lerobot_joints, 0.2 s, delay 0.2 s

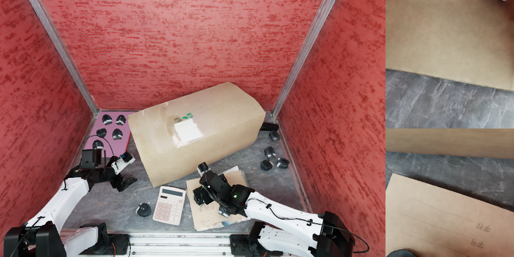R joints 55 61 36 -28 17 18, 202 -110 105, 57 28 -77, 49 -87 5, 90. L joints 5 64 36 -31 35 49, 263 230 105, 46 -53 -71, -79 -61 -6, 89. Camera -122 -45 878, 64 -1 -77, 0 -100 1
{"right_j1.pos": 54.7, "right_j2.pos": 61.3, "right_j3.pos": 35.5, "right_j4.pos": -28.0, "right_j5.pos": 16.8, "right_j6.pos": 18.3, "right_grip.pos": 99, "left_j1.pos": 5.1, "left_j2.pos": 64.4, "left_j3.pos": 35.8, "left_j4.pos": -30.8, "left_j5.pos": 34.9, "left_j6.pos": 48.8, "left_grip.pos": 98}

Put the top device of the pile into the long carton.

{"right_j1.pos": 25.5, "right_j2.pos": 45.2, "right_j3.pos": 24.8, "right_j4.pos": -22.3, "right_j5.pos": 16.9, "right_j6.pos": 14.4, "right_grip.pos": 100, "left_j1.pos": 6.1, "left_j2.pos": 61.6, "left_j3.pos": 37.6, "left_j4.pos": -43.4, "left_j5.pos": 35.2, "left_j6.pos": 57.1, "left_grip.pos": 99}
